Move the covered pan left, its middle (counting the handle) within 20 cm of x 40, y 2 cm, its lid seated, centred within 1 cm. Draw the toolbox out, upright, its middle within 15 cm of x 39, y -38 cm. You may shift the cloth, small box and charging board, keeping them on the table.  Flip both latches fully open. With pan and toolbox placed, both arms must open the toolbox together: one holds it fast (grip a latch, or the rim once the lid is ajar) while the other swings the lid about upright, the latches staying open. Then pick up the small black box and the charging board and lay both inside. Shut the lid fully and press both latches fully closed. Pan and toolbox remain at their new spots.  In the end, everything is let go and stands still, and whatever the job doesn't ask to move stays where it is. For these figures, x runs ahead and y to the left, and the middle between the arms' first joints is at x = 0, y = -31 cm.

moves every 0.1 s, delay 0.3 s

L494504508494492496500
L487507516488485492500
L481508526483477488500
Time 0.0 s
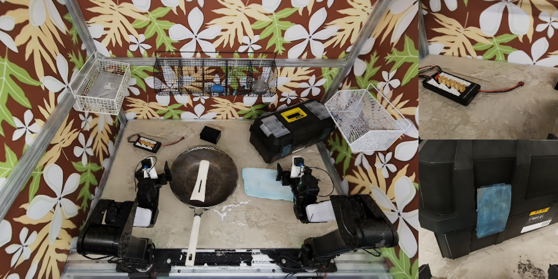C550 R592696373505522597600491497096 L442690371491515598599493510095

L478510528479472486500
L478518524476471486500
L479526518473471486500
L481532514472472487500
L483530513472472487500
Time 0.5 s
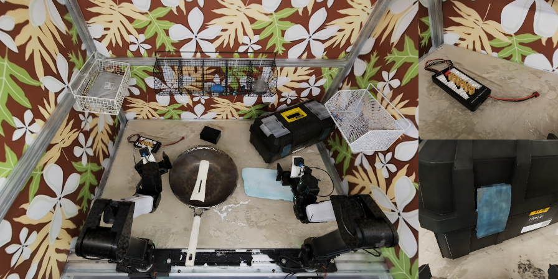C550 R592696373505522597600491497096 L438688383473530592593483533095

L483527514473472487500
L483525515474472487500
L480528517474473488500
L477531519474473488500
L470535524474473489500
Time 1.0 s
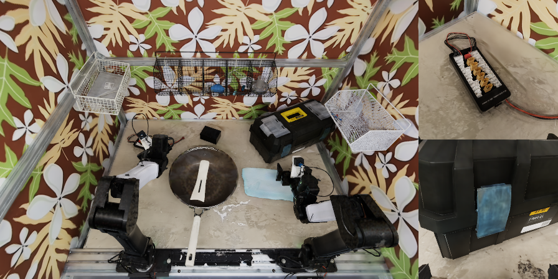C550 R592696373505522597600491497096 L434692395458556571577480561095

L468538527475474489500
L469539529475476489500
L472539527475478489500
L481532507478484491500
L490525482481490494500
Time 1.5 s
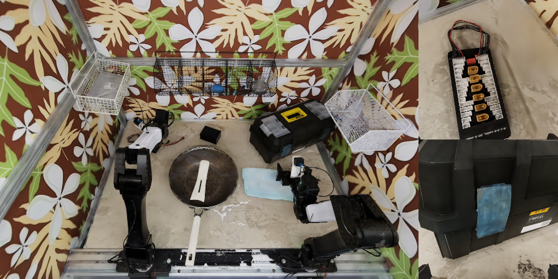C550 R592696373505522597600491497096 L425701419451578540550487586095

L498519463481494497500
L500508472487497498500
L500504483493498499500
L500502489495499500500
L499501491496499500500
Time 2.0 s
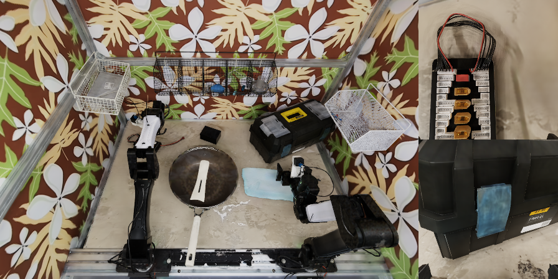C550 R592696373505522597600491497096 L420709424453585523538496592095

L499498494
L499498496
L499498499
hold
hold
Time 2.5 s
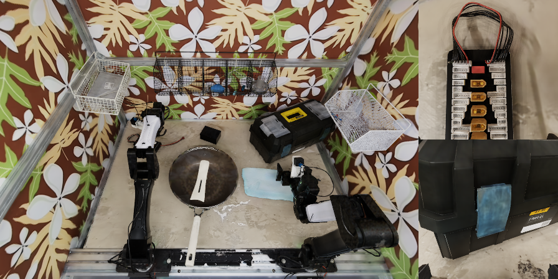C550 R592696373505522597600491497096 L421709421453587518537501593095

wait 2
L490510501500499501500
L481519502
L477526504
L476523509503499501500
L481517513504500501500
L488517513504502501500
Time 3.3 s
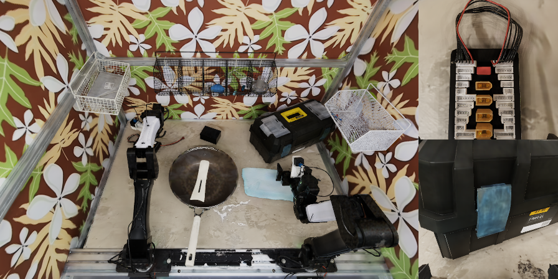C550 R592696373505522597600491497096 L417715419453587514535504594095

L494516510
L498516507
L498511505
L498511503
L498511502
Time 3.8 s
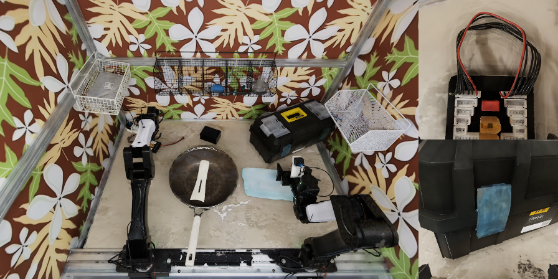C550 R592696373505522597600491497096 L412717421453586517534500594095

L498511501
L498509501
L499508500
L499506500
L500503500
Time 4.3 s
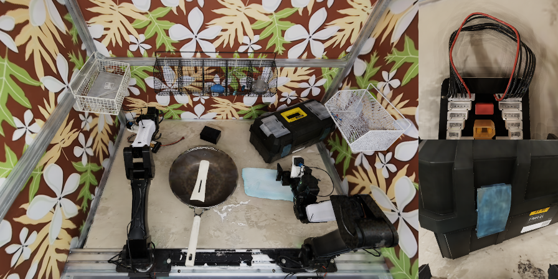C550 R592696373505522597600491497096 L412718422453586518535500594095

hold
L500498501
L500498501
L500498501
L500498501
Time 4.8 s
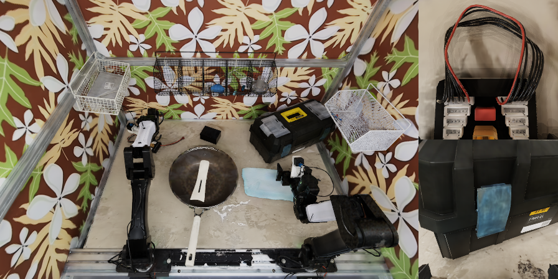C550 R592696373505522597600491497096 L412721422453586517536501593095

L500498501
L500498500
L500498500
L500498500
L500498500
L500498500
L500498500
hold
L500498500
L500498500
L500498500500499500460
L500498500500499500460
L500498500500499500460
L500501500500500500460
L500501500500500500460
L500501500500500500460
L503489500
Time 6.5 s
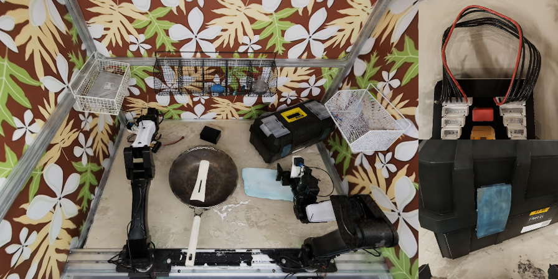C550 R592696373505522597600491497096 L412720422453586517536501593069

L506478499
L513474504500508500490
L520475509500516500490
L527484514499526501490
L534482523501533501490
